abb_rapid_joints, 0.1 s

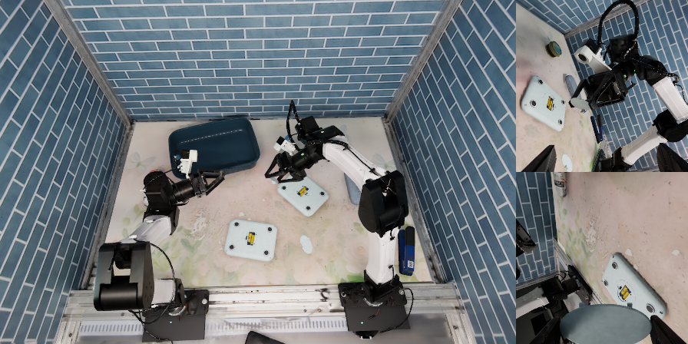R joints 22 118 102 -62 -52 14, 350 -21 167, -19 78 -60, 13 -58 -80, 66. L joints 0 81 32 48 68 -67, 324 150 233, 38 -93 -2, -34 -16 93, 75. Camera -112 43 980, 51 -1 -86, -4 -100 -1
T_ROB_R: MoveAbsJ [22.4,118.4,101.6,-62.4,-52.3,13.9], vmax, fine, tool0;
T_ROB_R: g_MoveTo 65.6;
T_ROB_L: MoveAbsJ [0.0,81.5,32.2,47.9,67.7,-66.8], vmax, fine, tool0;
T_ROB_L: g_MoveTo 75.2;

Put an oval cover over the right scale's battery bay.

T_ROB_R: MoveAbsJ [21.7,118.7,100.8,-67.4,-40.3,2.5], vmax, fine, tool0;
T_ROB_R: g_MoveTo 62.5;
T_ROB_L: MoveAbsJ [0.8,83.4,35.0,45.2,66.8,-80.4], vmax, fine, tool0;
T_ROB_L: g_MoveTo 85.1;
